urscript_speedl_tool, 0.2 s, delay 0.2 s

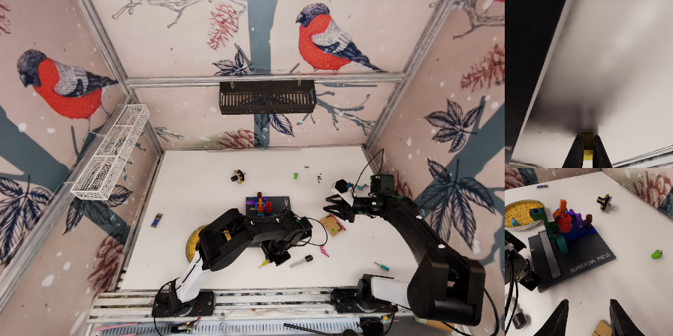R 266 704 406, -77 53 36, 43 1 90, 35. L 53 867 262, -23 96 -14, 52 1 -85, 10. Camera 883, -1 77 64, 100 1 0

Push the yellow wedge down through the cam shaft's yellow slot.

speedl(in_tool([0.000, 0.000, 0.000, 0.00, 0.00, 0.00]), a=5) # right
rq_move(154) # right
speedl(in_tool([0.002, 0.001, -0.018, 0.00, 0.01, 0.00]), a=5) # left
rq_move(255) # left
